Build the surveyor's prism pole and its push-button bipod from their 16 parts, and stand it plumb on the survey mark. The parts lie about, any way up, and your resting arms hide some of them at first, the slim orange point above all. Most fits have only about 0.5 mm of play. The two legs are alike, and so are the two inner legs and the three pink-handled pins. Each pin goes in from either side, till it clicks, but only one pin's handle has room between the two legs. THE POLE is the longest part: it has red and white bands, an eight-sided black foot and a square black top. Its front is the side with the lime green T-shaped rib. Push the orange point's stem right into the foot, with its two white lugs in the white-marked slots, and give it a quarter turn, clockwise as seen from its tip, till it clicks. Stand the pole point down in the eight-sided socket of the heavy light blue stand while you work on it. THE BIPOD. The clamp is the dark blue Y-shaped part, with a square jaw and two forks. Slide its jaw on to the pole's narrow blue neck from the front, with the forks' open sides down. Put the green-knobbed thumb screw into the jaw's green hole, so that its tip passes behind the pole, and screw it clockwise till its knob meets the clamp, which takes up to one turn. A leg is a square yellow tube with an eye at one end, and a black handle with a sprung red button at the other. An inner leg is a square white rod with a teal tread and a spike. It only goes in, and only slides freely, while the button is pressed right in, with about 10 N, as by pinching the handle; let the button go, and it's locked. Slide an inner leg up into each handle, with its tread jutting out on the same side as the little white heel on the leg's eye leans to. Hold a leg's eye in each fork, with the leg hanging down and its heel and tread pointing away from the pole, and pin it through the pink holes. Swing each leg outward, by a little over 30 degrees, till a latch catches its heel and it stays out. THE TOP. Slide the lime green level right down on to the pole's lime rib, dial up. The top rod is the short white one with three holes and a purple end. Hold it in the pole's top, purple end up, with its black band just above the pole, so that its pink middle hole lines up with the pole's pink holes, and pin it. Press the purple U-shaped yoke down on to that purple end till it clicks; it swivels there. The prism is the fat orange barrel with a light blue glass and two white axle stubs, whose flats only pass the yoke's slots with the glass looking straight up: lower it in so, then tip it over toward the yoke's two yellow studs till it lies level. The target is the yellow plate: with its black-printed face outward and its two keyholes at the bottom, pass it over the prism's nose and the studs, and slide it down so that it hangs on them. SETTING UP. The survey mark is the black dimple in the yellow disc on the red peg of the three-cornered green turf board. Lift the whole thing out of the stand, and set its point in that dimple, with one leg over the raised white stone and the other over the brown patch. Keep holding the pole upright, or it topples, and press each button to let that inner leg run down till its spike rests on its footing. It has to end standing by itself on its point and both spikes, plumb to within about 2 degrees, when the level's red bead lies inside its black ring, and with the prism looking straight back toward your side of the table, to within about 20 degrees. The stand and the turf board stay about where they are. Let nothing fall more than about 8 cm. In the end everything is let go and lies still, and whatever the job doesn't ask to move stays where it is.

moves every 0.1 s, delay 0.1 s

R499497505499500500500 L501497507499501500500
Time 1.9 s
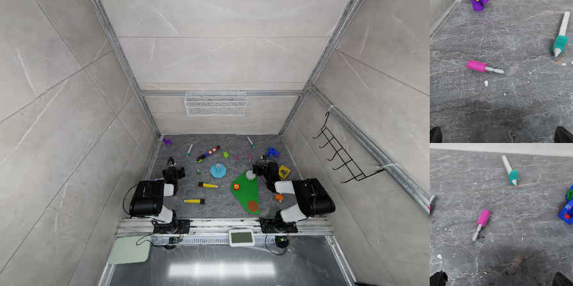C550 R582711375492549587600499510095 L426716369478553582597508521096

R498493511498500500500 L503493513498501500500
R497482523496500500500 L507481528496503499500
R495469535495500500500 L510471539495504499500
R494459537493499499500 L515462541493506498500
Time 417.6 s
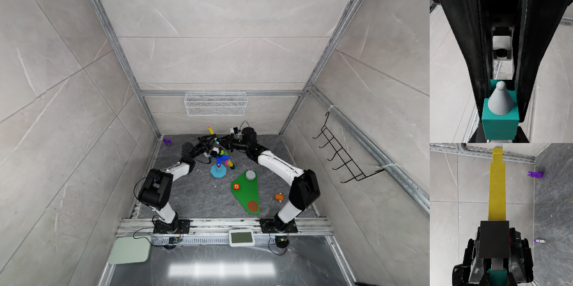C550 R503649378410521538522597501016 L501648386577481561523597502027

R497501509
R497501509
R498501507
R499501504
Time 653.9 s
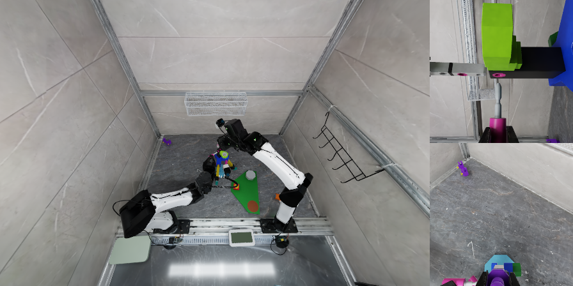C550 R505639372453563562580501560019 L495661359513500599498600500013

R502496498
R502500499
R501502499
R500503500
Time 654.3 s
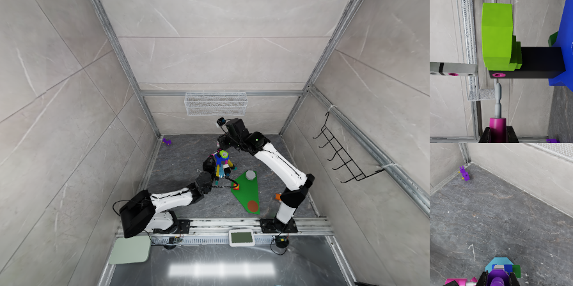C550 R506638371452561563580501560019 L495661359513500599498600500013

R500503500
R500503500
R500503500
hold
hold
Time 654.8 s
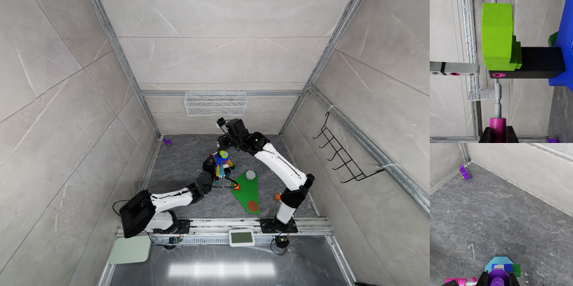C550 R506638371452562562580501560019 L495661359513500599498600500013

hold
R501501498499500498490
R503500496498500496490
R504502496497500495490
R504503497497500495490
R501509499497500496490
R499514500497499496490
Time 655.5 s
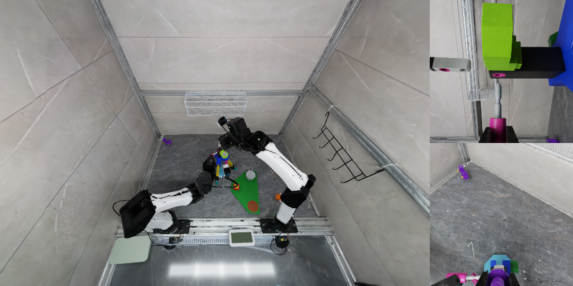C550 R508636370453563562580500560019 L495661359513500599498600500013

R498514501497499496490
R498513501497499496490
R498512501498499496490
R498512501498499496490
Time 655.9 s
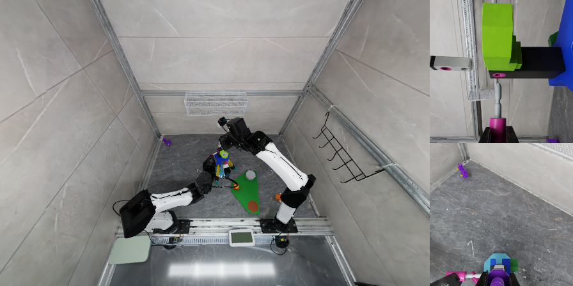C550 R508636370453563562580500560019 L495661359513500599498600500013

R498512501498499497490
R498512501498500497490
R498510501498500497490
R499508500
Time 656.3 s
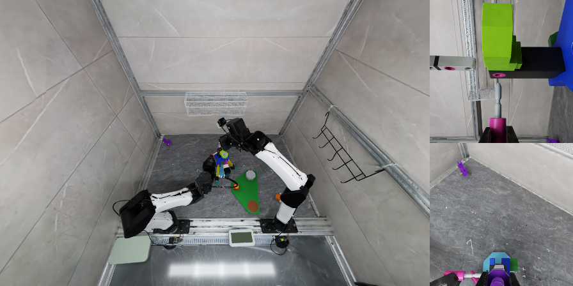C550 R508638370455565561580499560019 L495661359513500599498600500013

R499504500
R500498499
R500496499
R500496499
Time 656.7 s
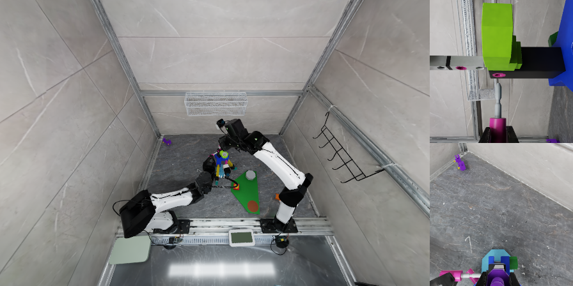C550 R507640370456566561580498560019 L495661359513500599498600500013

R500496499
R500496499
R500496499
R501496500
R501496500
R501496500
R501496500
R501497500
R501497500
R501497500
R501497500
R500497500
R501497500
R500498500
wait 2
R500498499499500501490
R500497499499499500490
R499498499
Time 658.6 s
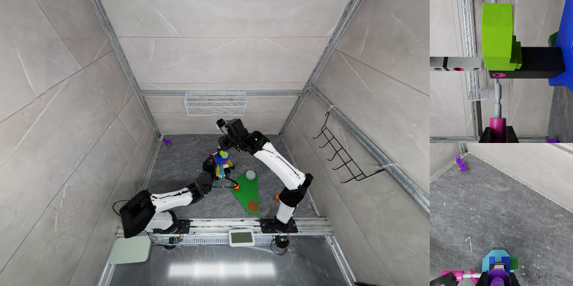C550 R507638370455565561580498560019 L495661359513500599498600500013

R498502500
R498509500497499498490
R498510501497499498490
R497510501497499498490
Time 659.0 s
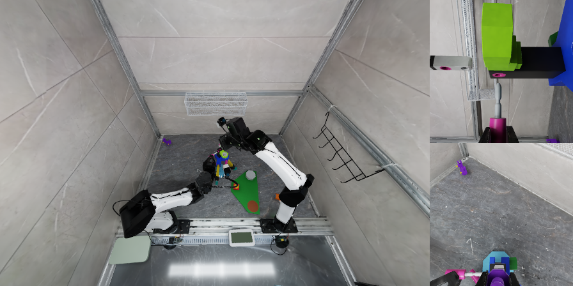C550 R508636369455564562580499560019 L495661359513500599498600500013

R496510501
R496510501
R498507501
R499503500
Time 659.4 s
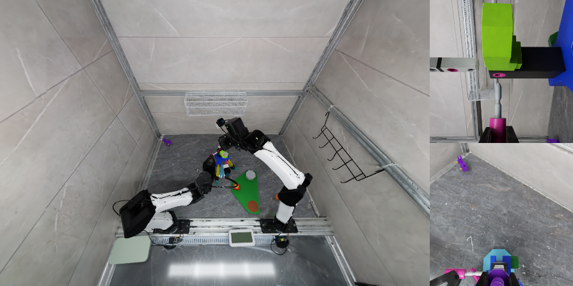C550 R507638370455566560579499561019 L495661359513500599498600500013

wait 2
R500500500501500501490
R500498500
R500500500
R501497500503500501490
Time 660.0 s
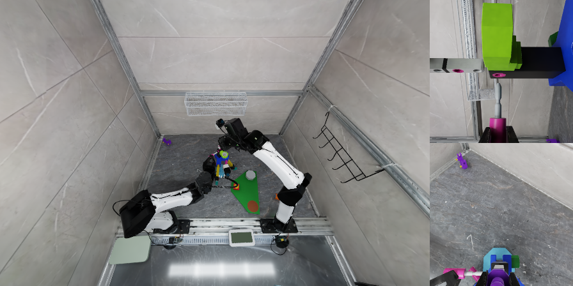C550 R507640370455567559579499561019 L495661359513500599498600500013

R501497500503500501490
R501494500503500502490
R503491499503500502490
R504491498502500502490
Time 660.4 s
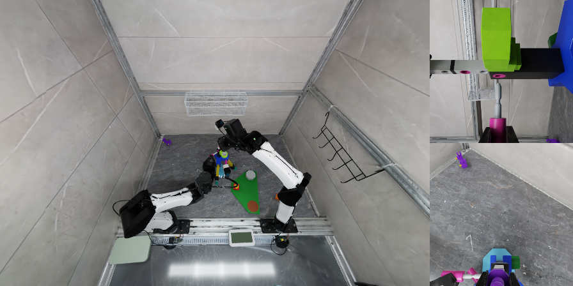C550 R506641370455567559579498561019 L495661359513500599498600500013

R503492498
R502492499
R500494499
R500496500
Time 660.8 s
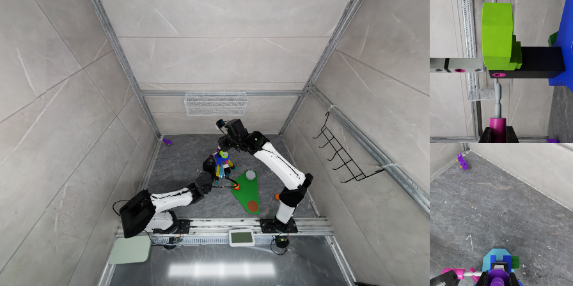C550 R507640369455566560579498561019 L495661359513500599498600500013

R499498501
hold
hold
hold
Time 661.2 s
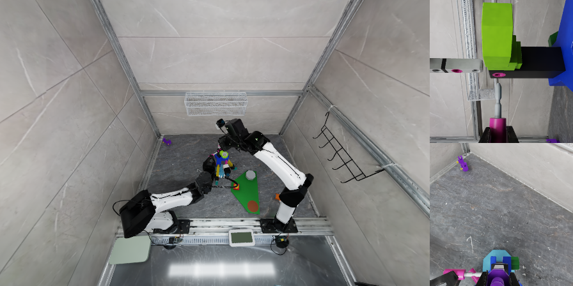C550 R507639369454566560579499562019 L495661359513500599498600500013

R500499500
R501498500
R502499500
R503500500500501500490
R503500500
R503500500
R503501500
R503501501
R502501501
R502501501
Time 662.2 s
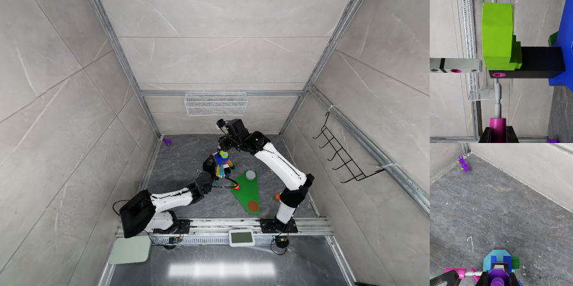C550 R507639369454565560579499562019 L495661359513500599498600500013

R502501501
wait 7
R500499500
R499498500
R501499500498500500490
R502500500497501500490
R503501500496501499490
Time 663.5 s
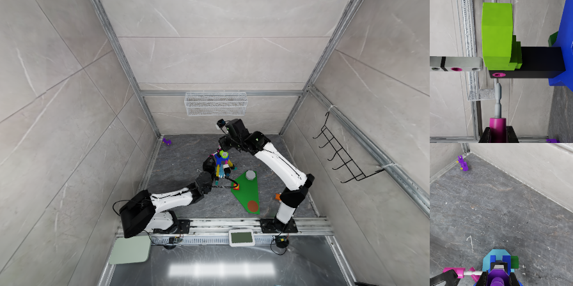C550 R508639369454566560579499561019 L495661359513500599498600500013

R502503500495501498490
R500506500495500498490
R498511501495500497490
R497516501495500497490
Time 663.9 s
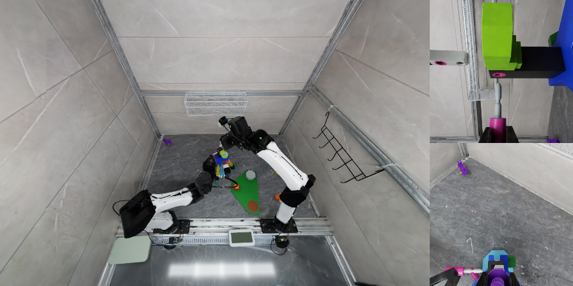C550 R510636369454565561580500560019 L495661359513500599498600500013

R496516501495499497490
R496514501496499497490
R496513501496499498490
R498508500497500499490
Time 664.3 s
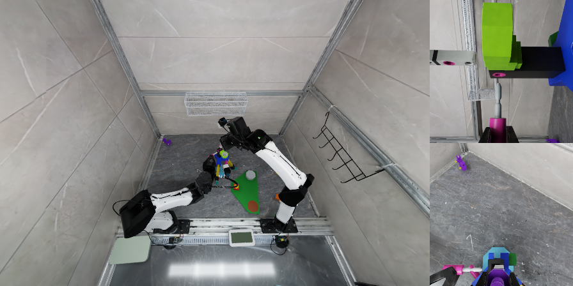C550 R509639370456568558580500560019 L495661359513500599498600500013

hold
R500496499
R500496500
R500498500
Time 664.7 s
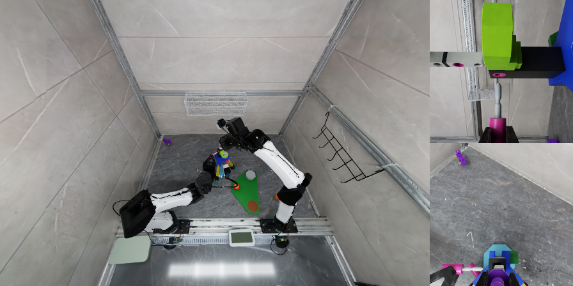C550 R509639369456569558580501560019 L495661359513500599498600500013

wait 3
R499499500502500501490
R498497501503500502490
R497497501504500502490
R498493500506500503490
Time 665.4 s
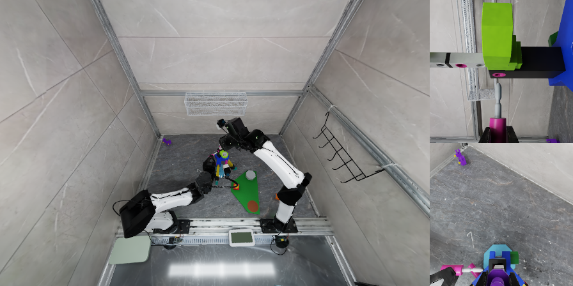C550 R508641370456569557580501560019 L495661359513500599498600500013

R499490499506500503490
R500488498506500503490
R500484499506500503490
R500484499506500503490
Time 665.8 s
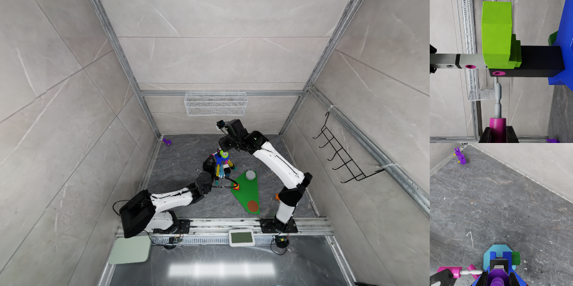C550 R508643370456569557580501560019 L495661359513500599498600500013

R501484500505500503490
R501486500505500503490
R500490500504500502490
R500497499
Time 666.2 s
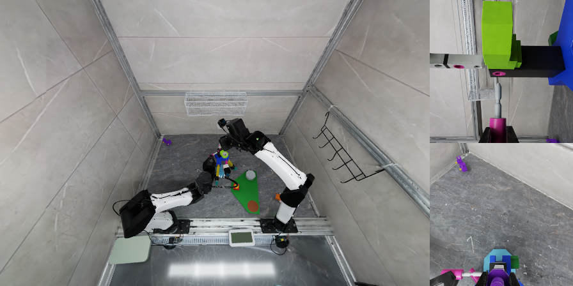C550 R508638370454564561580501560019 L495661359513500599498600500013

R499503499
R499506499
R499505499
R499505499
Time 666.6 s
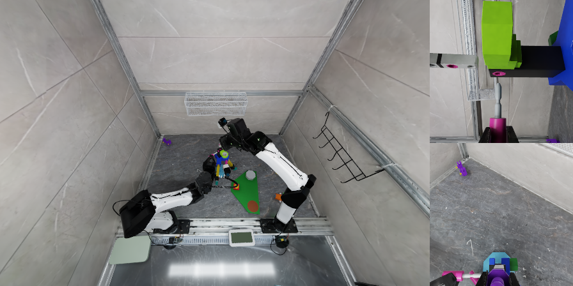C550 R508638370454564562580500560019 L495661359513500599498600500013

R499504499
R499504499
R500504500
R500504500
R500504500
R500504500
R500504500
R500504500
R500503500
R500503500
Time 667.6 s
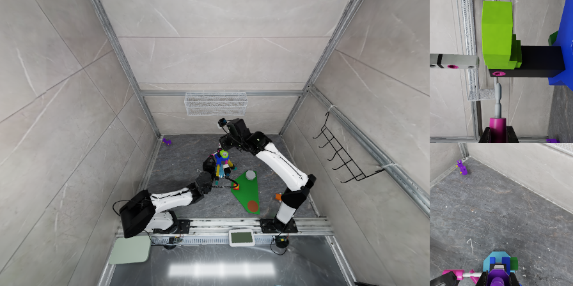C550 R508638370454564561580500560019 L495661359513500599498600500013

R500502501
R500502501
R499502501
R499502501
R499502501
R500502501
hold
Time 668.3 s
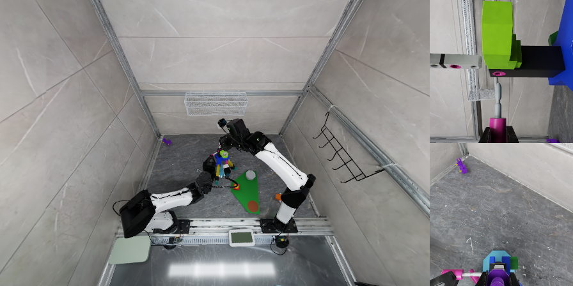C550 R508639370454565561580500560019 L495661359513500599498600500013

R500502501499500500490
hold
R500500500
R500500500
